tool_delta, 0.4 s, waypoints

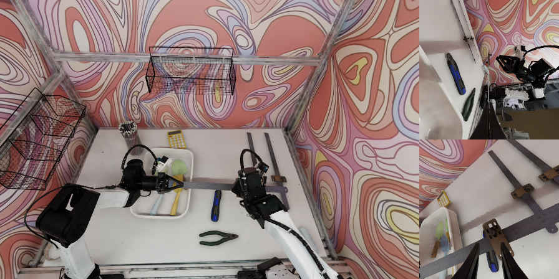R 150 728 387, -3 71 70, 83 41 -37, 32. L -98 754 395, 100 10 2, 10 -97 -23, 2. Camera 910, 2 76 64, 100 -3 0

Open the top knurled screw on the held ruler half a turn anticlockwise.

R505497509462474601499 L500500500500500500498
